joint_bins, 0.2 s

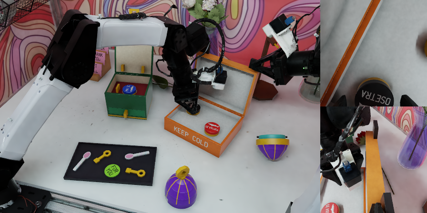R joints -7 96 73 -33 -59 -52, 402 -215 205, 40 81 -42, 90 -45 0, 0. L joints -40 139 124 -60 14 43, 388 -65 59, 4 -35 -94, -99 -11 0, 55. Camera -243 -130 566, 74 20 -64, 26 -97 0

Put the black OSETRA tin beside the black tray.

128 128 128 128 128 128 0 128 128 128 128 128 128 155
